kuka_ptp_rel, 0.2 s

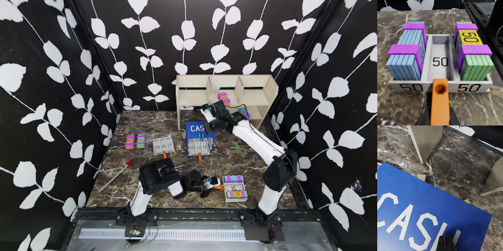R joints 33 105 101 -49 1 1, 409 -48 221, 52 31 -80, 52 -86 0, 2. L joints -63 117 31 62 23 13, 140 -104 19, 4 -93 -36, -100 -3 -3, 16. Camera -134 55 883, 64 0 -77, 1 -100 1

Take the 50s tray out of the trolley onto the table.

R: GRIP(2.1)
L: PTP_REL {A1 0.05, A2 -0.09, A3 0.09, A4 -0.32, A5 -0.08, A6 0.09}
L: GRIP(0.0)
